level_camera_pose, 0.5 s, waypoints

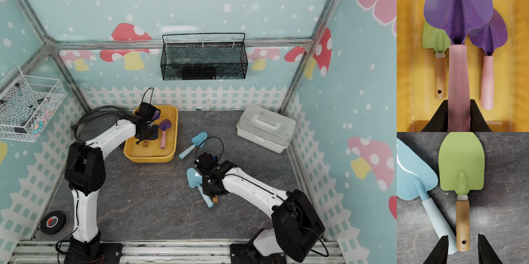R 65 810 344, 0 97 25, 100 -1 5, 35. L -235 799 614, -1 90 45, 100 1 1, 24. Camera 887, 0 78 62, 100 0 0
R516703336500597525600499505035 L441700403499590545600501501024

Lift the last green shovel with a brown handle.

R516712340499597525600500506035 L441711403499588547600500501000
